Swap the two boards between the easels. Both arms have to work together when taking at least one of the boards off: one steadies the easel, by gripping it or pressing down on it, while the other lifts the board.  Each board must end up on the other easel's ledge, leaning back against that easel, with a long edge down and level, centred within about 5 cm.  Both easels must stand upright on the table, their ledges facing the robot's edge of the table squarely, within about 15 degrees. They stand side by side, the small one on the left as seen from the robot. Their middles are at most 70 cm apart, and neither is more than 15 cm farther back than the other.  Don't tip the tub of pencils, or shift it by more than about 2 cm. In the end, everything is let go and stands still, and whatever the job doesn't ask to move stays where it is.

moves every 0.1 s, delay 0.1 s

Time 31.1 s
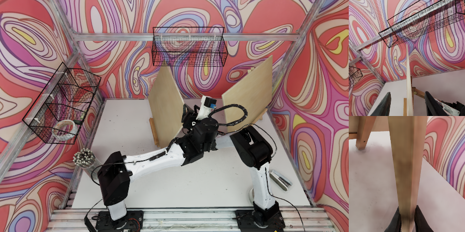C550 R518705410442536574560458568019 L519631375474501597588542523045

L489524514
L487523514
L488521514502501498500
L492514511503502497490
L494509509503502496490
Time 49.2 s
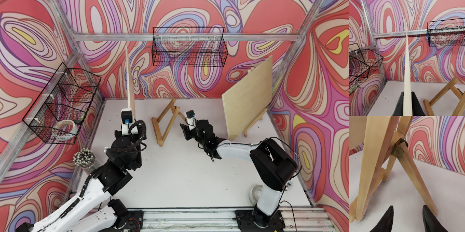C550 R513682391451533580586503551042 L459621356483490598598505517008

R488486488489512516500 L494470486515515492493
R488484491491511515500 L498472487514515493493
R488479493492512516500 L497466486516515492493
R490478494492513517500 L497460485519515492493
R492480496493512515500 L498460486518514492493
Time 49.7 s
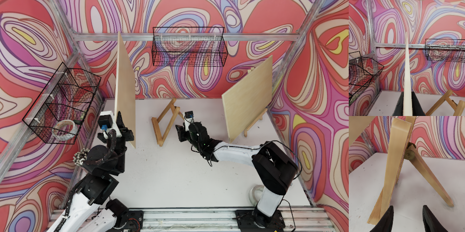C550 R507679387454534582589523540042 L452612350491478597600495509008

R494480497494511514500 L498452485521514492493
R496481500495511514500 L498443484524514492493
R497483501496510512500 L498440482525513492493
R497484501497508510500 L496431479528513492493
R498487501498507508500 L495424478531513492493
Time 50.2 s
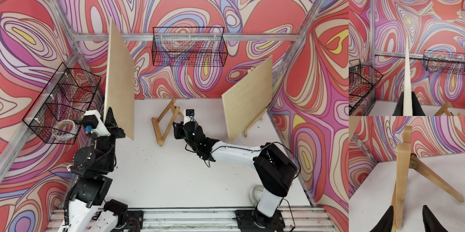C550 R505674386458532585588538529042 L447604350494468595599489502008

R499490500498506506500 L495426479530513493493
R499492500499504504500 L494424478531512495493
R499493500500503502500 L495422476532513497493
R499494500 L497426475531512498493
R499494500 L497425472531512501493
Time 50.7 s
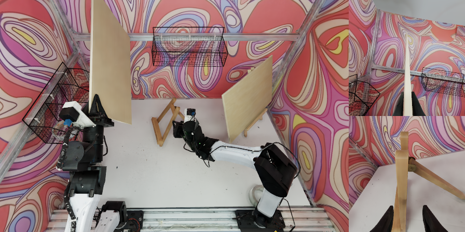C550 R505673386460532586587542525042 L439590352494452588598482497008

R498494500 L497426470531512503493
R498495500 L499432470529511505493
R499496500 L501436468528510506493
L504442466525510507493
L505445466523509508493
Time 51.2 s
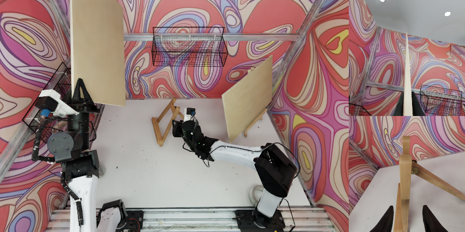C550 R505671386461531587587543524042 L433576353501439579598483487008

L506452468521507507493
L507459471519506507493
L507465474516505506493
L504469477514503505493
L502472478513502504493
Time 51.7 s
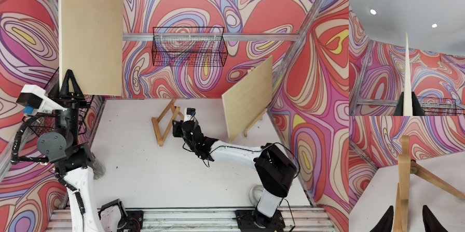C550 R505671386461531587587542524042 L432567350509431572597490479008

L501474479513502504493
L500475480512501504493
L500476480512501504493
L502478481511500503493
L503481481510500502493
